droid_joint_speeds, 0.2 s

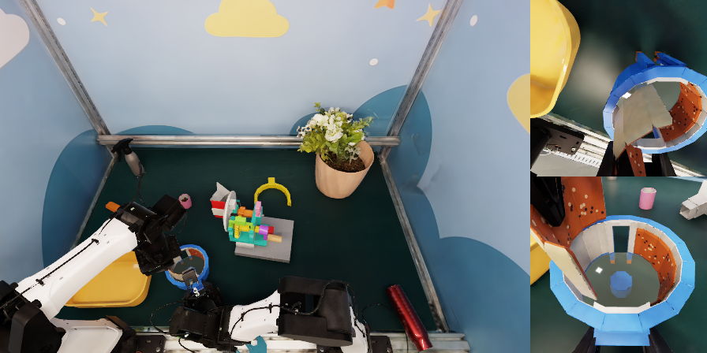R joints 87 113 58 10 47 36, 151 132 58, 75 43 -50, 50 -87 0, 38. L joints -28 77 63 -76 0 -59, 186 207 132, -1 1 -100, 50 -87 -2, 3. Camera -117 -63 898, 63 0 -77, 0 -100 0

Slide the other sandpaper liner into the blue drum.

[0.00, 0.00, 0.00, 0.00, 0.00, 0.00, 1.00, 0.00, 0.00, 0.00, 0.00, 0.00, 0.00, 1.00]
